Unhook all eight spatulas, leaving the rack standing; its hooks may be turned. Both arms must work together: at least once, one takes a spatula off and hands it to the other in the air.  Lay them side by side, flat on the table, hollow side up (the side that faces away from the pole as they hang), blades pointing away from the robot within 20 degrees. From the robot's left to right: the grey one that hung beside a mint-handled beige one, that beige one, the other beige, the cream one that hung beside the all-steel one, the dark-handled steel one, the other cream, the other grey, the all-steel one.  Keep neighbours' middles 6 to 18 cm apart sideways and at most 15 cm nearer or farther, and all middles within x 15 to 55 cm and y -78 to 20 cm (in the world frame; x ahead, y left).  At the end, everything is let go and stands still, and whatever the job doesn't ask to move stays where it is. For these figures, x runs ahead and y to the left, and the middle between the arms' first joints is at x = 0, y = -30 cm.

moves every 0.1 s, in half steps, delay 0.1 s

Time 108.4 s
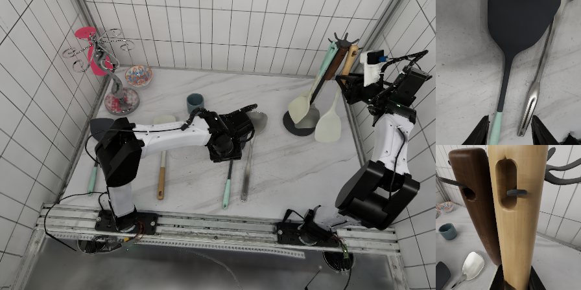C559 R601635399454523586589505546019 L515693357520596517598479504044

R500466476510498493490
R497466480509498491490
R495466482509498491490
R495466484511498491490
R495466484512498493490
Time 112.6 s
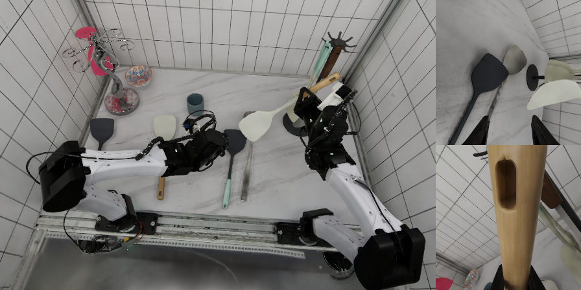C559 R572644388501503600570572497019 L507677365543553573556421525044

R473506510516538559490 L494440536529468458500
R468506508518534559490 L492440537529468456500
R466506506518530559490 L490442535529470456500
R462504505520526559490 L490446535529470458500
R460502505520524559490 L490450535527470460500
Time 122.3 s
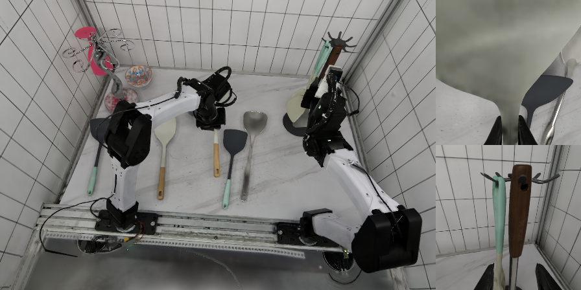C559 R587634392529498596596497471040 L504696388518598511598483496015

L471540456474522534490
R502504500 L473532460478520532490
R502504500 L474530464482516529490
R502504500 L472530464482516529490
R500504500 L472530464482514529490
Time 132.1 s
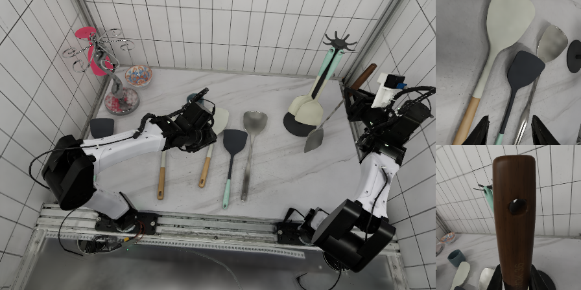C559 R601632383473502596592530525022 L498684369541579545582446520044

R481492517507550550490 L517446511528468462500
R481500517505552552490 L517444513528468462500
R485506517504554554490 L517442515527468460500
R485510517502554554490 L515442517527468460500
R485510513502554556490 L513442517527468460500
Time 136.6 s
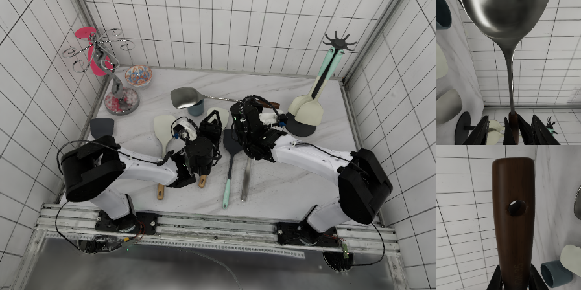C559 R535663392518525595496597475022 L502662376521502598502400502044

R500506498
R500506498
R502508498
R500506498 L511500519
R500504498 L522498537
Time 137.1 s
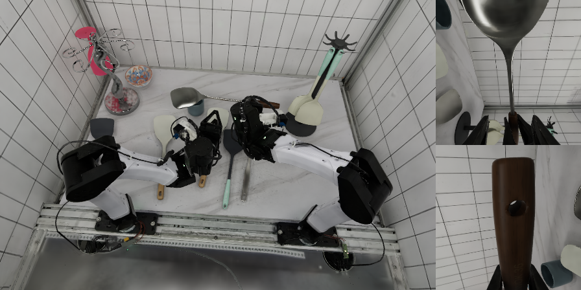C559 R535664391518525595496597475022 L502662376521503598502400502044

L530496554
L528494562
L523496567
L523498567
L518500563
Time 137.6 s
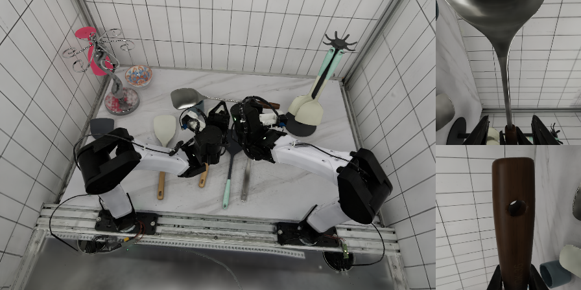C559 R535664391518525595496597475022 L508661387520502598502400502044

L516502559
L509502542
L506502530
L503502516
L501500512
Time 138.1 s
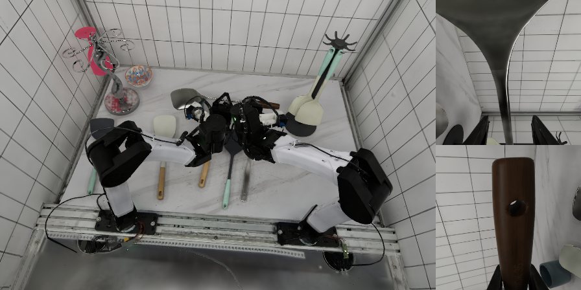C559 R535664391517525595496597475022 L511662395521503598502400503044

L497500510
L495500508
L495500508500500500460
L495500508500500500460
L497500508500500500477
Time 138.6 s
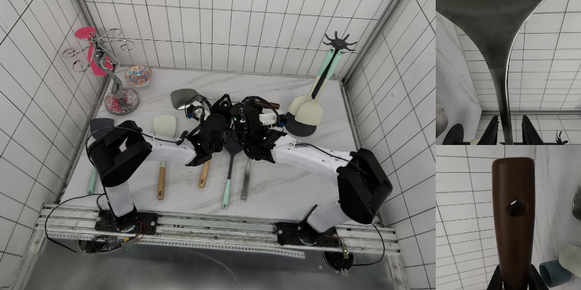C559 R535664391517525595494597476022 L511661395522503598500400503009

R502504498498500494490 L498502504500500504493
R502504498496500494490 L498504504498500506493
R502504498496500494490 L498504504498500506493
R502504498496500494528 L498504504
R500504498498498494528 L496504502
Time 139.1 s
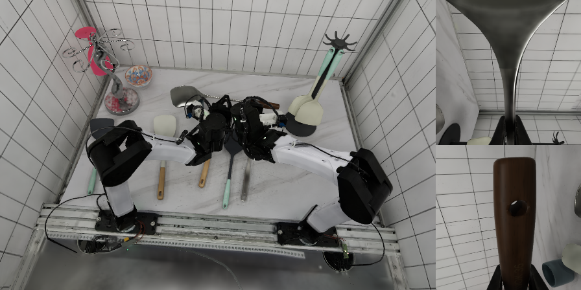C559 R535664391517525595494597475025 L511661396523503597501400503008

R500502500498498494524 L496504502
L502490496
L504484494505500492493
R500496502 L504484494505500490493
R503488480502500500500 L504484496503500490493
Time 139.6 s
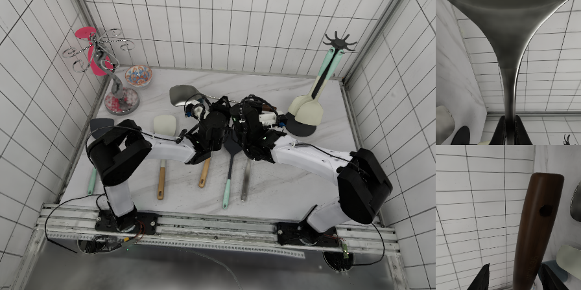C559 R535664391517526595498596474049 L510663397521506598506400504008

R503478456502500498500 L502488498503500492493
R518468439503498486500 L489496513500504498493
R539468431502500476500 L476502528496506502493
R566478443499502460500 L464514526487516515493
R579484455499500448500 L449524521480522525493
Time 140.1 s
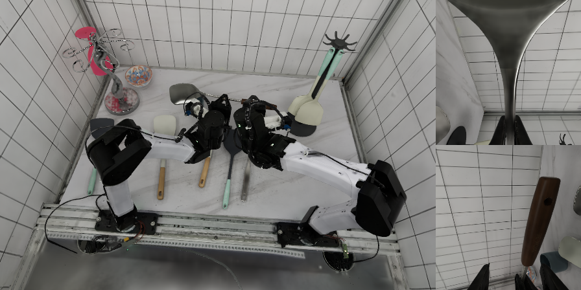C559 R537655381514522597504597477049 L508663400523506597506400505008

R584486466498498440500 L452530497472528532493
R584488474498496436500 L460530477470534536493
R585486486498496436500 L469540460468536538493
R580486493496492436500 L469552454467538542493
R574486499496490438500 L468560448465536544493
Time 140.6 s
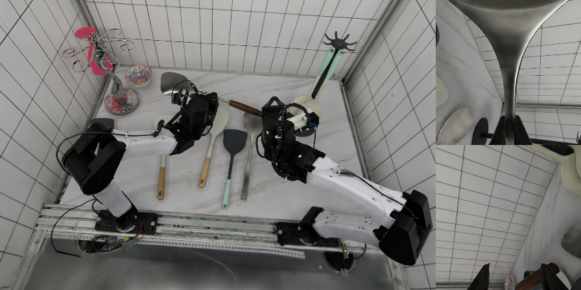C559 R555647376518515597535591479049 L500665400536525590524404517008

R568486501498486438500 L466558446465536546493
R562490504498484438486 L466556440465536544493
R557490506498482438485 L464550438467534544493
R553486512498480440491 L464542438469534542493
R549486515498480440500 L466532438471534540493
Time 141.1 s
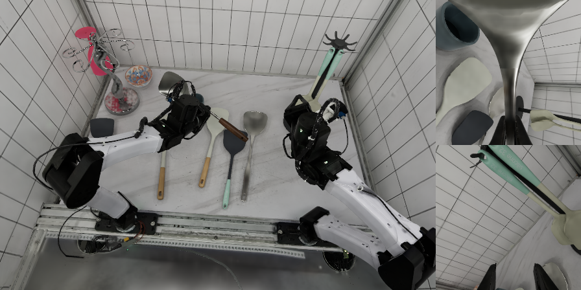C559 R572640376520509598565573480035 L494675391543553574552419528008

R543488519498478442500 L466524442470534538493
R536490522498476442500 L464524442472532538493
R532492526498476442500 L462526442472532538493
R528488528500474442500 L462530438470532538493
R524484532502474444500 L460530441470532538493
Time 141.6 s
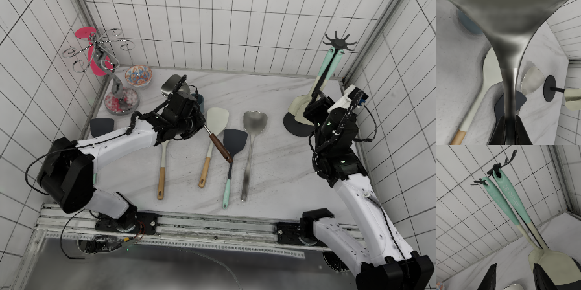C559 R586636379517505598587546483035 L489681383541574554574438528008

R523480539504474444500 L460532443471532540493
R517478545506474445500 L458540445471532540493
R517470547508474445500 L458550445467532542493
R511464551512476445500 L456556445467530542493
R510460553514476443500 L454554447467530542493
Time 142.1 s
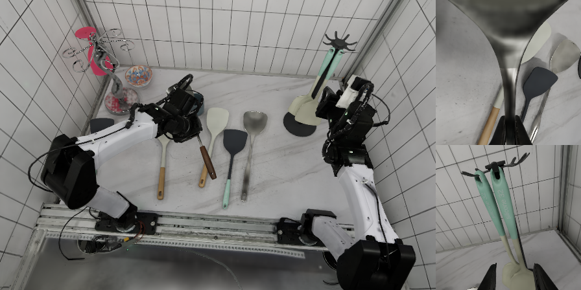C559 R594637387509507599598515491035 L485686375532589533590460520008

R501460540515480457500 L454552449467530542493
R495466522514486473500 L455552451467530542493
R490468507513492487500 L457550453469528540493
R494470504514494493500 L457546457470526536493
R496474504512496497500 L459538461476522532493
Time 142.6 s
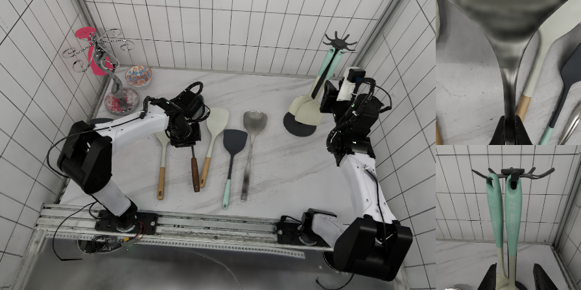C559 R594635391502504600600498498035 L481696370516598513598483507008

R498476504510498499500 L464530468480516529493
R500482504508500499500 L468522472484514525493
R502490504 L468518476486510523493
R502498504 L470516478485508521493
R502504502 L470516476485508521493
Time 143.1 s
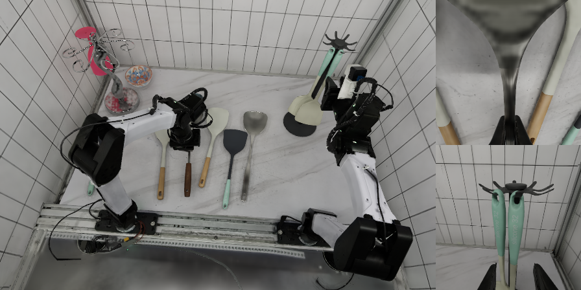C559 R594631392500499600600497500035 L479702368508600505600493498008

R502504500 L470516476485508521493
L472514476487506521493
L474506476489504517493
L476502478491502515493
L477498480493500513493
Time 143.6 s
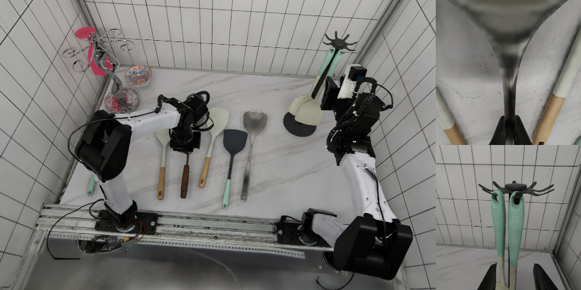C559 R594632392500499600600497500035 L479704367503600501600497494008

L477498482493500513493
L479498479493498513493
L479498479493498513493
L481498481493498511493
L485498485495498508493
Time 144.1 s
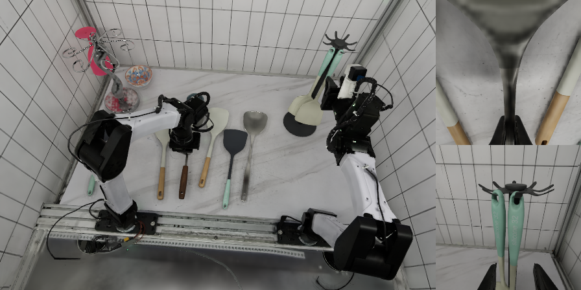C559 R594632392500499600600497500035 L477704366500600500600500494008

L489498491496498504493
L494498496
hold
hold
hold
